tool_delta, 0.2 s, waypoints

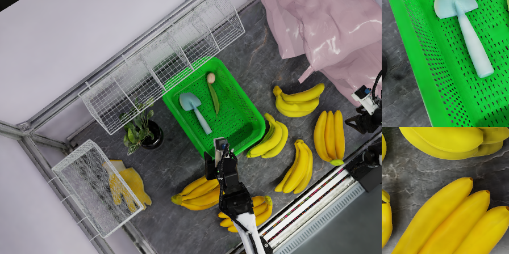R 553 1393 238, -51 85 16, 71 30 64, 67. L 66 1395 109, -32 69 65, 95 26 19, 46. Camera 1587, 0 99 14, 100 0 0

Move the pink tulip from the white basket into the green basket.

done
